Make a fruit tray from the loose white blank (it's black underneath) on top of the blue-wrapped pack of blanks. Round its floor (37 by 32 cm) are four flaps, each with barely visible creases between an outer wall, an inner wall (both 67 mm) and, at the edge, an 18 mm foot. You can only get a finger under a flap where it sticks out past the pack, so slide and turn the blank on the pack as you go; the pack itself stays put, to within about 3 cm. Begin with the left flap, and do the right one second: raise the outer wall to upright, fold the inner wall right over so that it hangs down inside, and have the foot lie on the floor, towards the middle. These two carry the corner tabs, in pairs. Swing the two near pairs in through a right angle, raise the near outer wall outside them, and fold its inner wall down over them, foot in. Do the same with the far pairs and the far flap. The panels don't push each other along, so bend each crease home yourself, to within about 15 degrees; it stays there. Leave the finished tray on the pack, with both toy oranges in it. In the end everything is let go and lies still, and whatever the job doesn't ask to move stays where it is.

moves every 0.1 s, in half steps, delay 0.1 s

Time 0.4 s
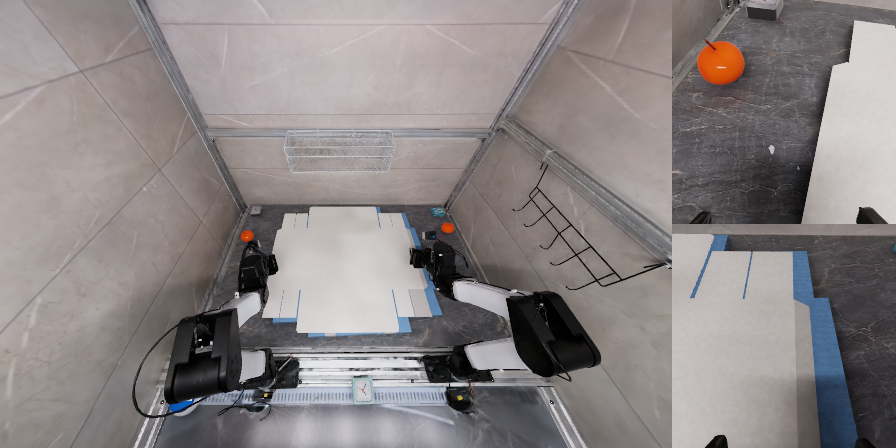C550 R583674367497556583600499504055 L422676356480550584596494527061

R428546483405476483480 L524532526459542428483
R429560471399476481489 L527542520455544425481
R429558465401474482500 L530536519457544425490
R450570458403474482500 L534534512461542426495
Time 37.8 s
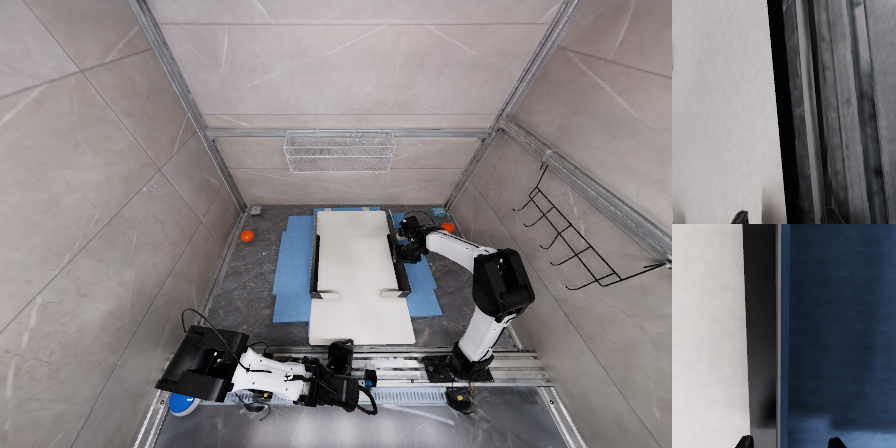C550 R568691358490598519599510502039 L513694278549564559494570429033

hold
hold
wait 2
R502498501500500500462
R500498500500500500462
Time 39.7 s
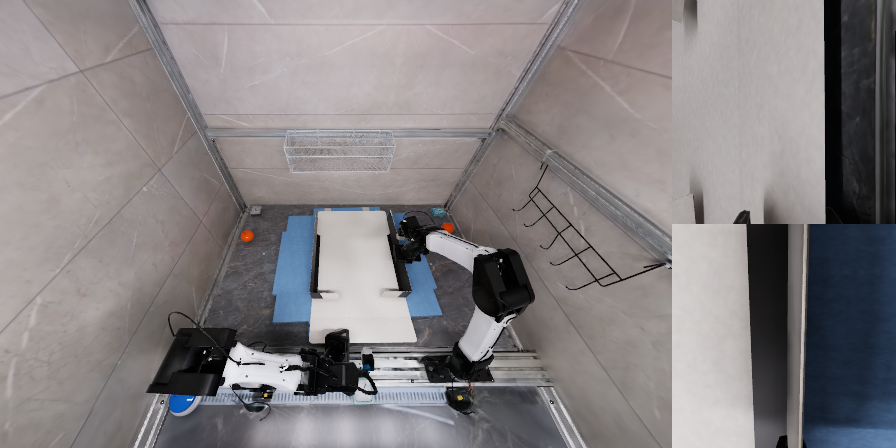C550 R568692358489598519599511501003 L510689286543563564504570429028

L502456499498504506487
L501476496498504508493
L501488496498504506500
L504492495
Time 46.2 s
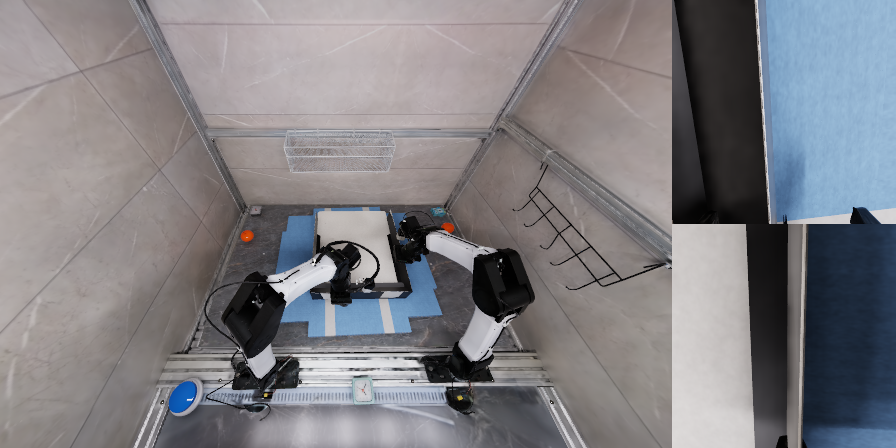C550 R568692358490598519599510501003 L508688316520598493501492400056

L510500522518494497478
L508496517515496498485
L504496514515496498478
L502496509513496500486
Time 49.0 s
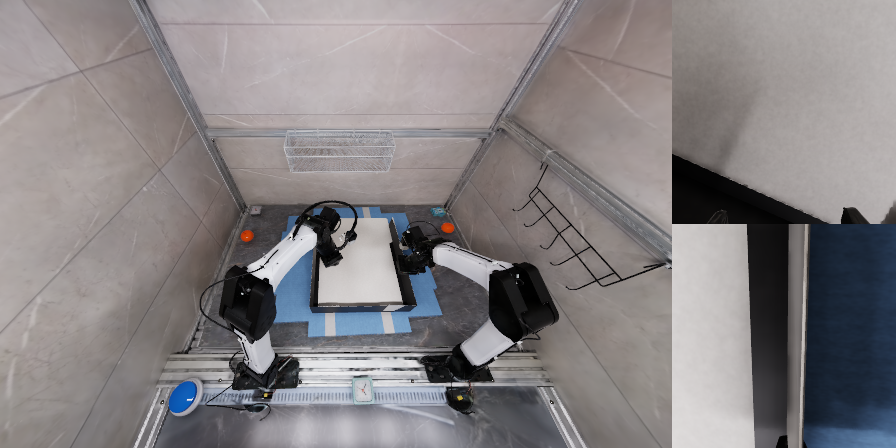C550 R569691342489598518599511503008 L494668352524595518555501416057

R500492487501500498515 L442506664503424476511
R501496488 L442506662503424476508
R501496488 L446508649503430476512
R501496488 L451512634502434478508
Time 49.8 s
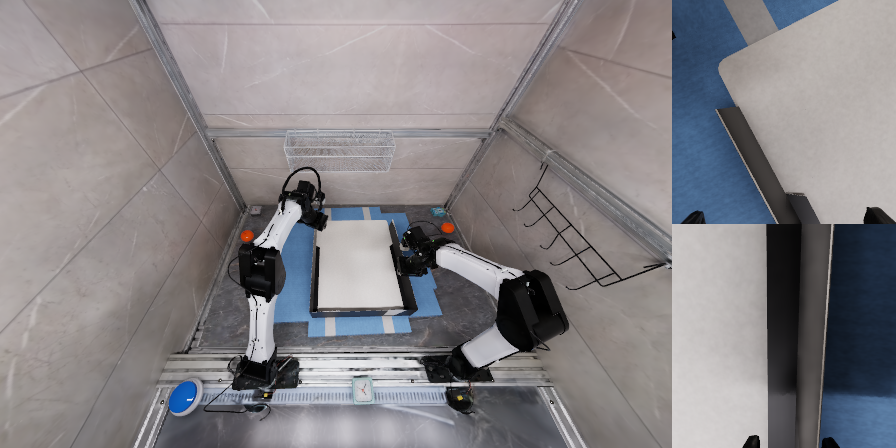C550 R567680344488597520599511504033 L479667389523590538592494460076

R506406552501490498512 L494520513495490496500
R510460580501480496512 L495522511495492496500
R511508612502472494517 L495522511495494496500
R507530627502466494511 L494522513497494497500
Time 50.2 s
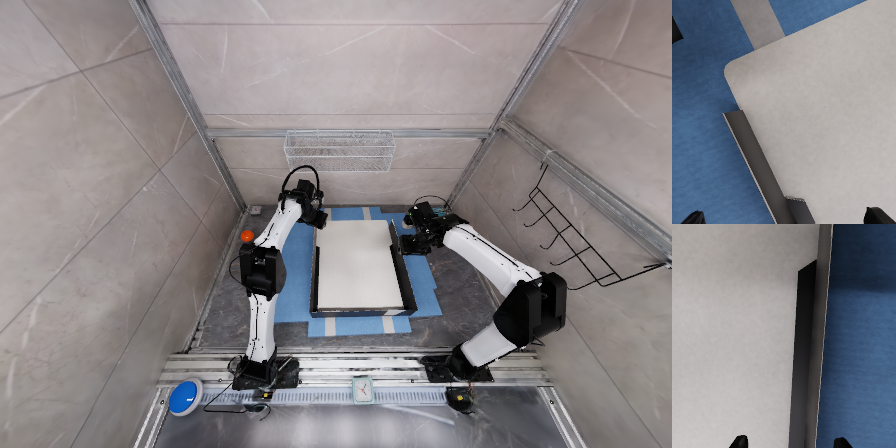C550 R567666358487596526599511509049 L479667389522590538593492463076

R500522635509460498517 L495520511497496497500
R494506642514458502511 L498512508
R496502630514460502516 L500500506
R496508615512464501511 L503494503
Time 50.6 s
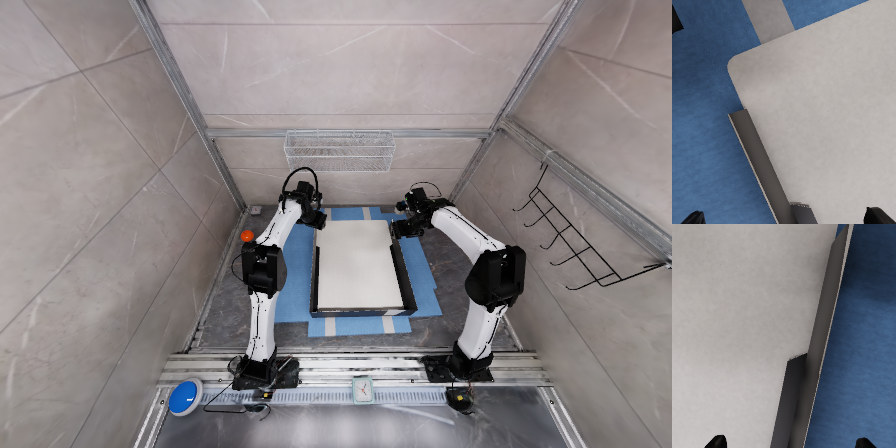C550 R566667381482593531596510525070 L477670390522591536593491465076

R499516577506470500506 L503494503
R500520552500476500500 L504496501
R502520523496484501500 L502496501
R503518511496488501500 L501496502
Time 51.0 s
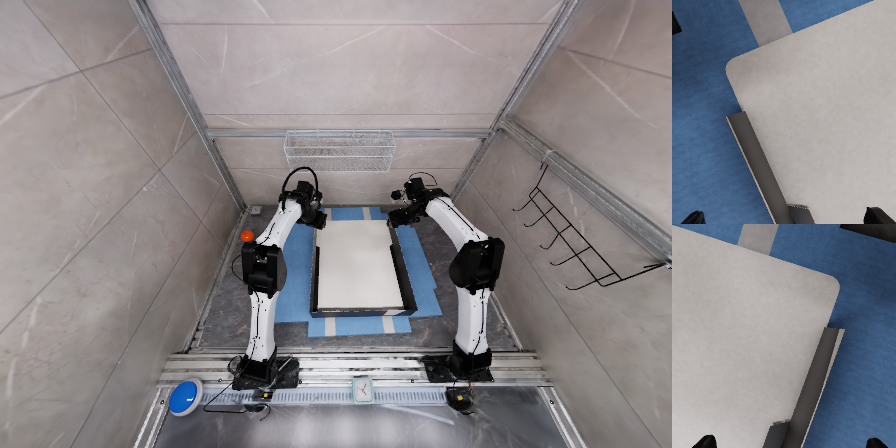C550 R565667393479592534593508536076 L478670390523590536593490465076

R506520500494492500500
R506520502494494500500
R505520504496496501500 L501496502
R505518506
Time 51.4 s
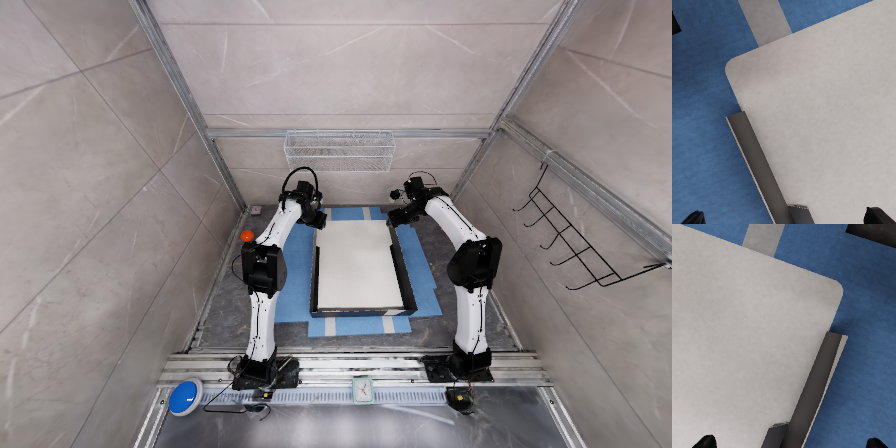C550 R565667392479592533592508538076 L478670390523590536593490465076

R505518506
R503514505
R501506502
hold
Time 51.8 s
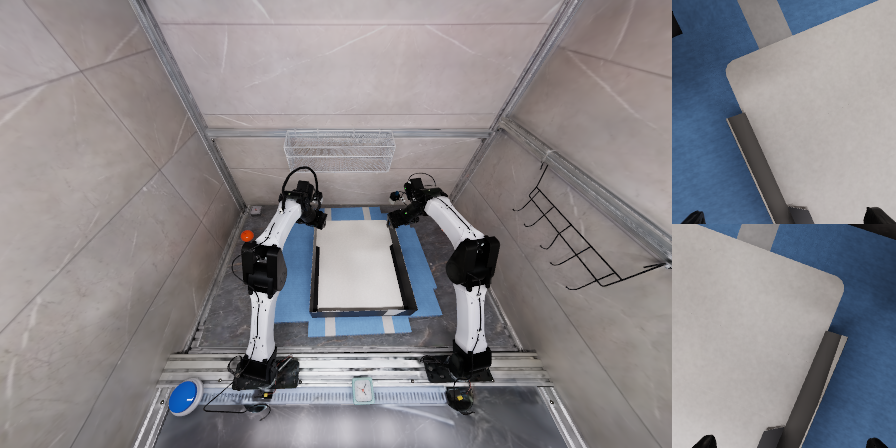C550 R566670392478593531592509539076 L478670390523590536593490465076

R498494501
R500496500
hold
hold
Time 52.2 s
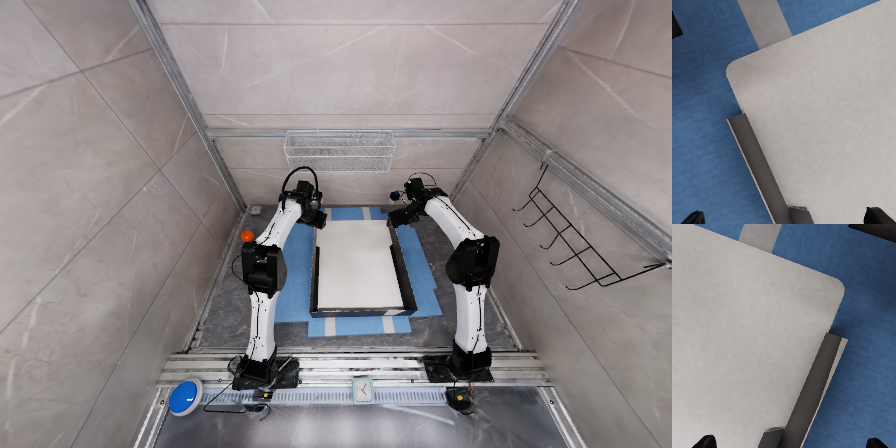C550 R565670393478592531592509539076 L478670391523590537593490465076

hold
R497548518502500501500
R494598536506500500500
R476622541
R459624540
R440574526510482493500
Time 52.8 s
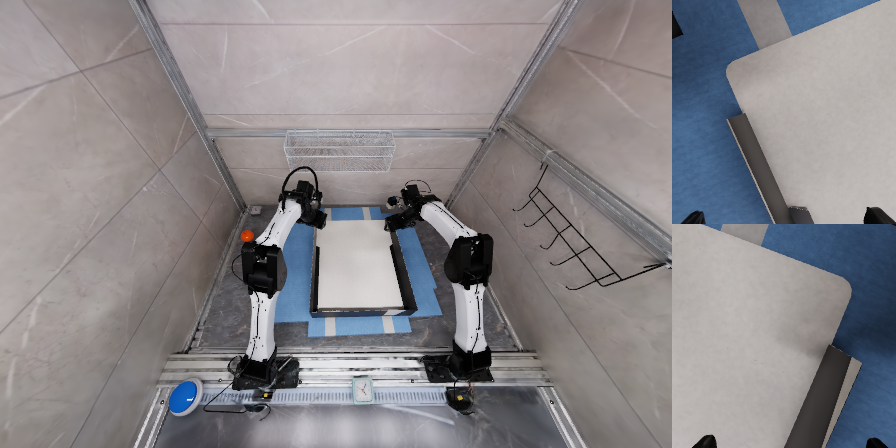C550 R565682395478593531592509539076 L478670391523590537593490465076

R421526506516464488500
R420496483520444481500
R428492469517430476500
R448492456514424473500
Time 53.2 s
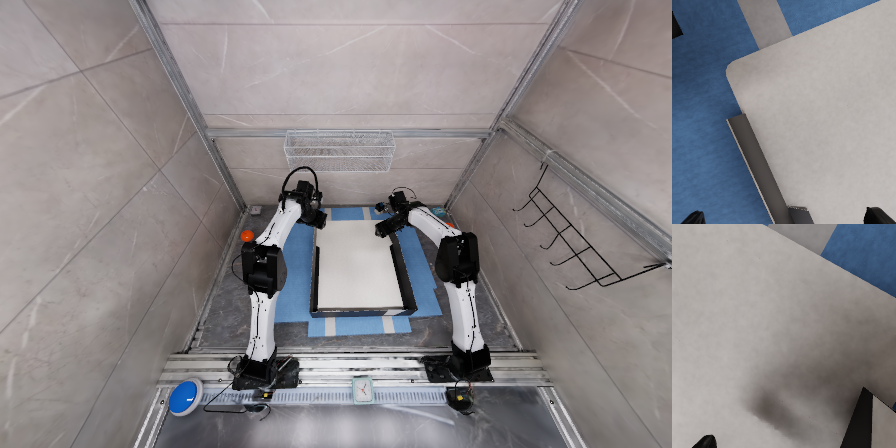C550 R553690395476592530581502559076 L478670391523590537593490465076

R463482450515420471500
R475478436510418472500
R479470429508416473500
R484464425507414477500
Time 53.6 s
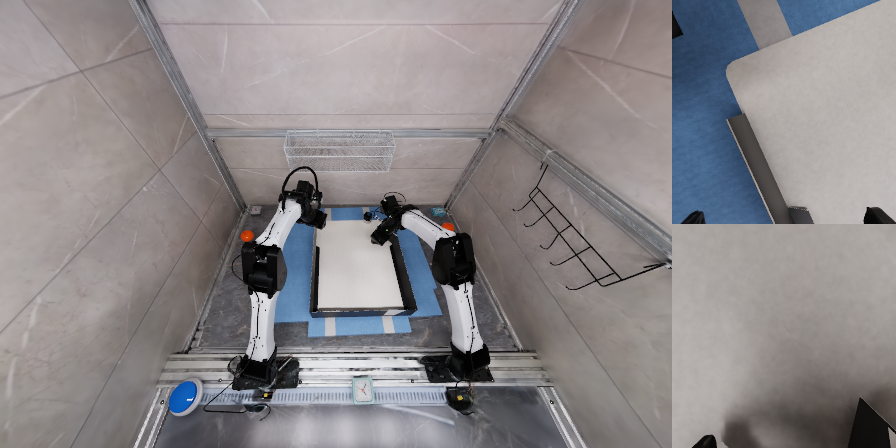C550 R548691388477594523552492585076 L478670391523590537593490465076

R489466422506412479500
R499472416503412482500
R504476414502412486500
R502478434500434492500
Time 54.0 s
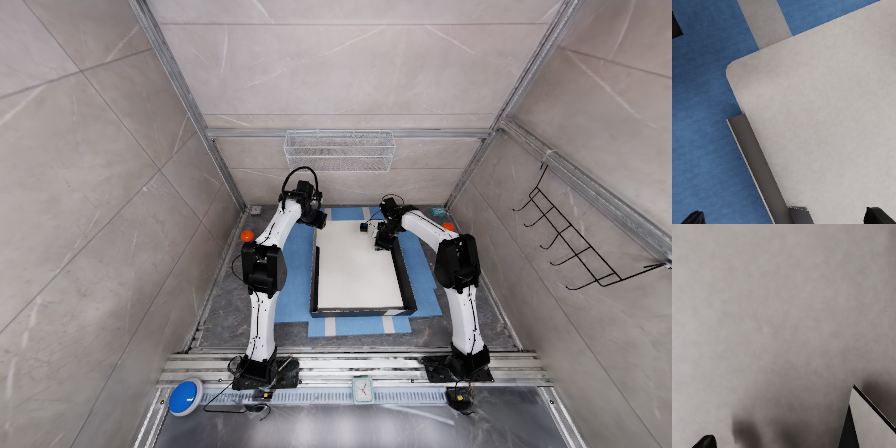C550 R548690378478596515513487598076 L478670391523590537593490465076

R496478455501458496500
R493478475502478499500
R493478479502488501500
R493478479499492502500
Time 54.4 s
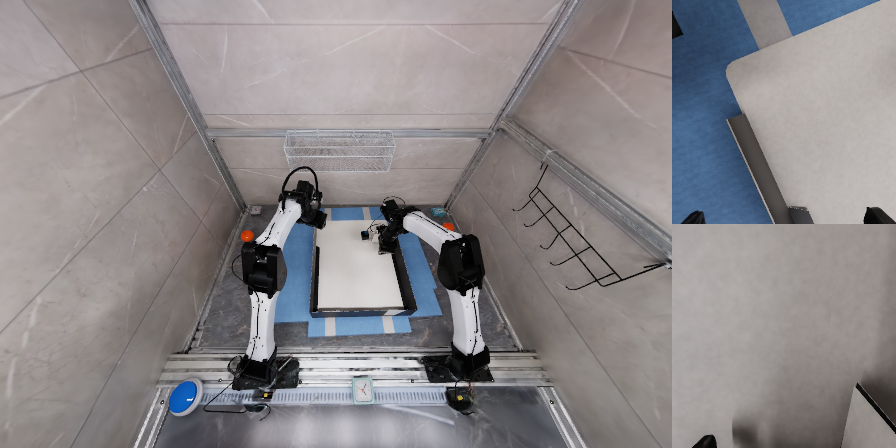C550 R548690375478597512497487599076 L478670391523590537593490465076

R491476481499494502500
R492478485
R493486488
R496496491
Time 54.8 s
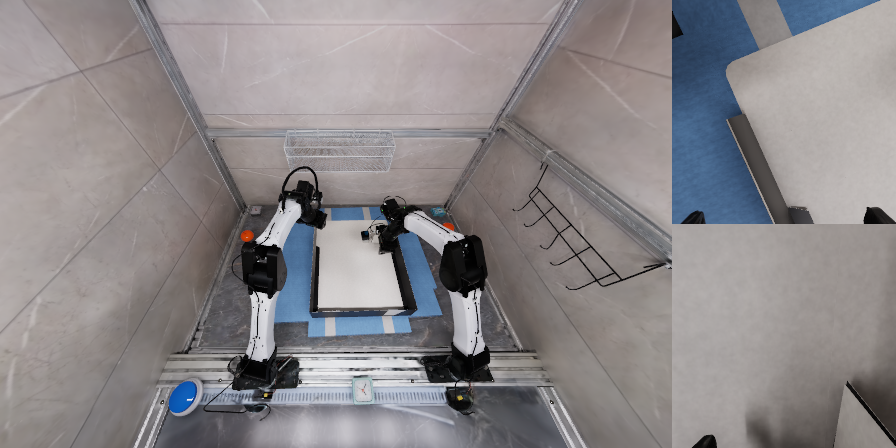C550 R547686373476596513495485599076 L478670391523590537593490465076

R501504496
R502506499
R502506501
R502506501
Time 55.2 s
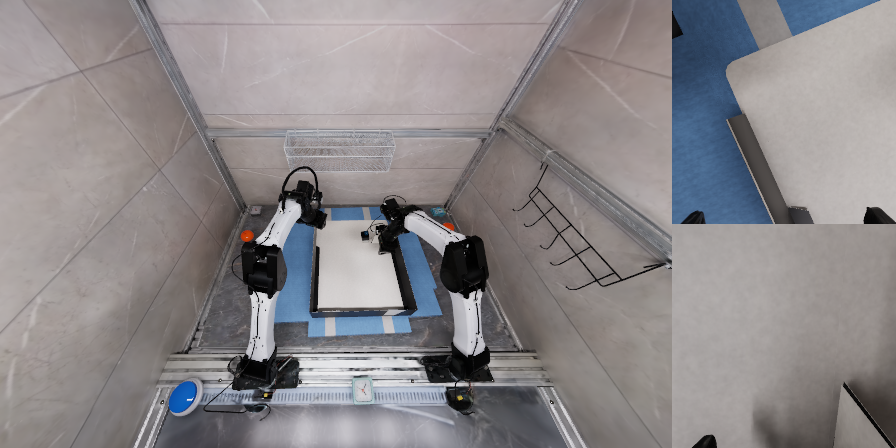C550 R547686373476596512495486599076 L478670391523590537593490465076

R502506501
R502506501
R502506501
R502506501
R501506502
R501504502
R501504502
R501504502
R501504502
R501504502
R501504502
R500504500
R497474516500508500500
R495444532499518502500
R489424536501532504500 L500552515
R489420524500544506500 L502604530500498500500
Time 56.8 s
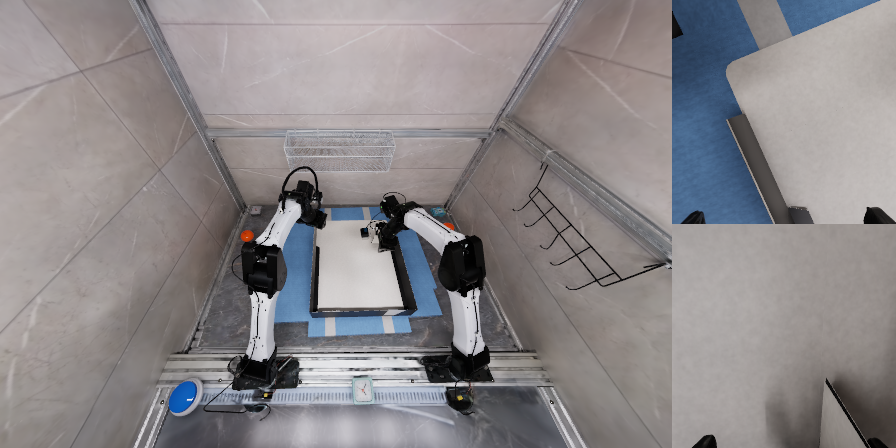C550 R546681376475596514498485599076 L478670391523590537593491465076

R493432504494552507500 L522626533
R492436498492556506500 L539632530
R502454478495542503500 L556594514500516508500
R510474457498528501500 L573552494506534516500
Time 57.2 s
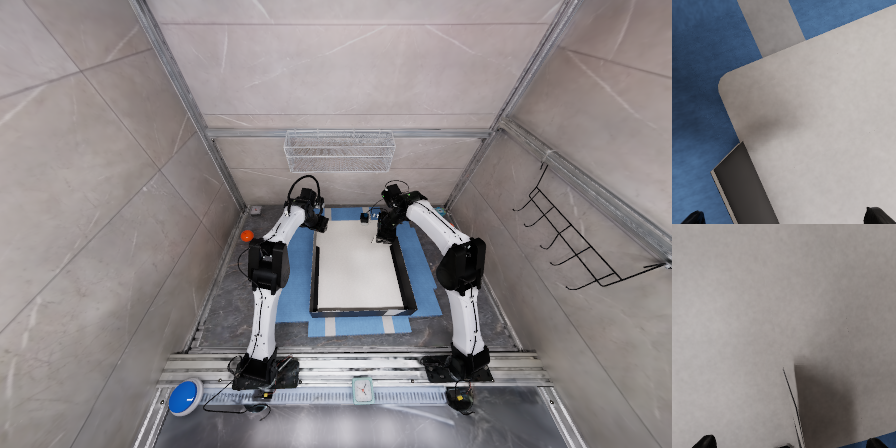C550 R544670379475595519523487596076 L481685396523590537593491465076

R530488425499536504496 L576522476508556523500
R537470421507552510500 L567516463509568528500
R534450427518566518492 L549514454508576529500
R528442439523574521494 L535512445506578531500
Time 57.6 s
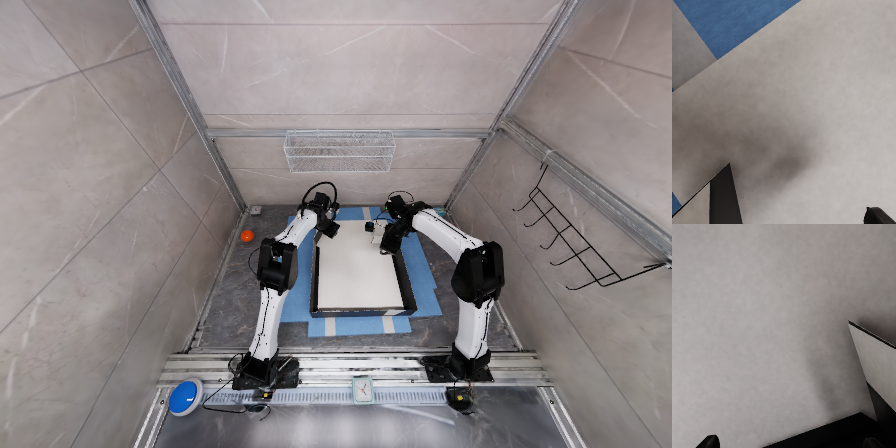C550 R552674361479597514542496590070 L493686393524590535579503439076

R527452441522578523491 L523508434502582530500
R530464440519580522494 L519492428502584528500
R532470439517582521491 L513484420503586526500
R533470437517582521494 L510484415502586523500
